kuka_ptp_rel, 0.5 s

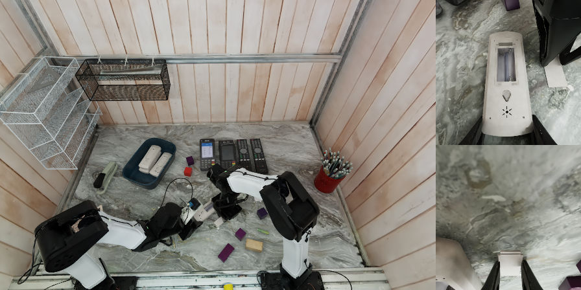R joints 37 107 66 -51 -12 87, 231 -87 14, -15 15 -98, -76 -65 2, 24. L joints -51 95 24 32 0 0, 228 17 13, 48 -61 -63, -79 -61 0, 49. Camera -138 -68 891, 64 -1 -77, -2 -100 -1

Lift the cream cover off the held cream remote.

R: PTP_REL {A1 0.13, A2 0.14, A3 -0.06, A4 0.22, A5 0.03, A6 0.12}
R: GRIP(19.6)
L: GRIP(41.7)
